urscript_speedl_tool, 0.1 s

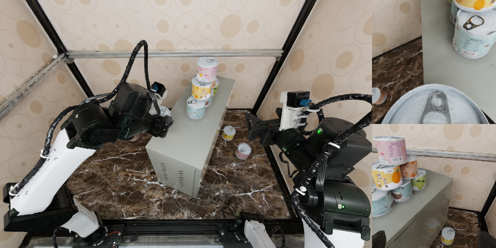R 230 316 303, -18 15 97, 98 -1 18, 97. L -85 384 352, 34 61 71, 88 6 -47, 73. Camera 799, 0 77 64, 100 0 0

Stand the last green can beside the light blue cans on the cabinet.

speedl(in_tool([-0.011, 0.002, -0.011, -0.05, 0.00, 0.05]), a=5) # right
rq_move(0) # right
speedl(in_tool([0.001, 0.049, 0.045, -0.17, -0.03, 0.10]), a=5) # left
rq_move(102) # left
